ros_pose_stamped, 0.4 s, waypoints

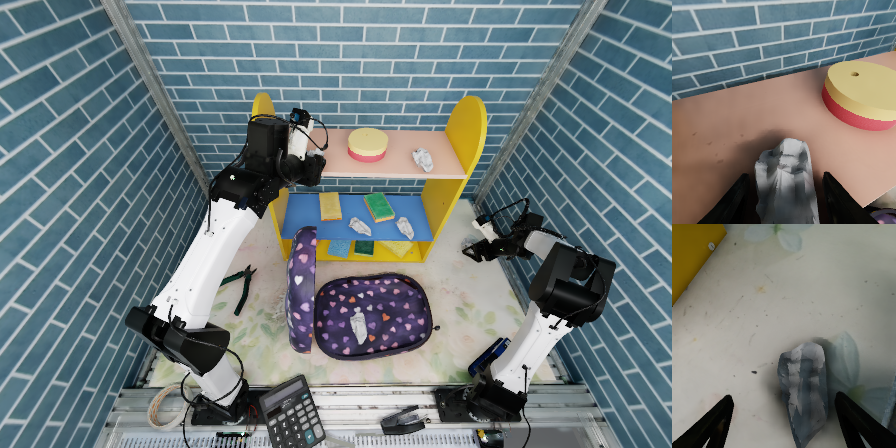R 463 -451 38, 52 33 -79, 47 -88 -6, 83. L 460 113 422, 84 -37 -39, -40 -92 0, 61. Camera -57 61 798, 64 -1 -77, -1 -100 1
right_pose: {position: {x: 0.4630, y: -0.4511, z: 0.0375}, orientation: {x: -0.920, y: -0.218, z: -0.308, w: 0.106}}
right_gripper: {position: 0.0834}
left_pose: {position: {x: 0.4596, y: 0.1127, z: 0.4217}, orientation: {x: 0.815, y: -0.171, z: 0.542, w: 0.114}}
left_gripper: {position: 0.0614}

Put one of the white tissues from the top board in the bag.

right_pose: {position: {x: 0.4677, y: -0.4534, z: 0.0571}, orientation: {x: -0.912, y: -0.214, z: -0.339, w: 0.092}}
right_gripper: {position: 0.0847}
left_pose: {position: {x: 0.4621, y: 0.1125, z: 0.4185}, orientation: {x: 0.817, y: -0.173, z: 0.538, w: 0.113}}
left_gripper: {position: 0.0487}
